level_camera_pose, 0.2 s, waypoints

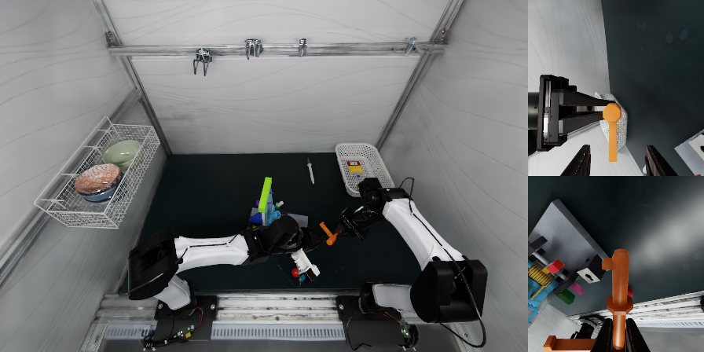R 255 714 337, -47 88 1, 61 33 -72, 9. L 166 684 294, 86 46 24, -48 88 3, 47. Camera 862, -1 76 65, 100 1 0
R564678334453588501561533428009 L541671323586546524452588503047

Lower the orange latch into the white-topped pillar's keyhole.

R564678334453588501561533428000 L542674324593531521465592516047
